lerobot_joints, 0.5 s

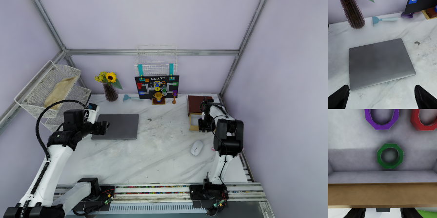R joints -5 110 81 -60 0 -1, 354 -335 52, 0 0 -100, -8 -100 0, 47. L joints 1 57 57 -43 9 9, 299 282 234, 73 -16 -67, -21 -98 0, 90. Camera -130 -54 881, 63 -1 -78, -1 -100 1
{"right_j1.pos": -5.4, "right_j2.pos": 110.1, "right_j3.pos": 80.9, "right_j4.pos": -60.3, "right_j5.pos": 0.1, "right_j6.pos": -1.0, "right_grip.pos": 52, "left_j1.pos": 1.3, "left_j2.pos": 56.8, "left_j3.pos": 57.5, "left_j4.pos": -43.2, "left_j5.pos": 9.2, "left_j6.pos": 9.3, "left_grip.pos": 99}

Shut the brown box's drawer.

{"right_j1.pos": -5.4, "right_j2.pos": 110.0, "right_j3.pos": 80.4, "right_j4.pos": -60.1, "right_j5.pos": 0.1, "right_j6.pos": -1.2, "right_grip.pos": 52, "left_j1.pos": 1.3, "left_j2.pos": 56.8, "left_j3.pos": 57.5, "left_j4.pos": -43.2, "left_j5.pos": 9.2, "left_j6.pos": 9.3, "left_grip.pos": 99}
